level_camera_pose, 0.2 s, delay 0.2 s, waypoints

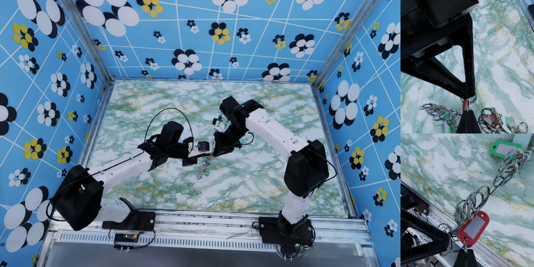R 57 771 352, -48 83 -27, 82 54 19, 3. L 17 772 349, 85 52 10, 0 20 -98, 1. Camera 918, -1 87 50, 100 1 0
R514693338452583473582554519003 L504693337585552510500520402001

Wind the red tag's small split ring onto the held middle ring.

R514695332457580459582554518000 L506689340588546514496535406000
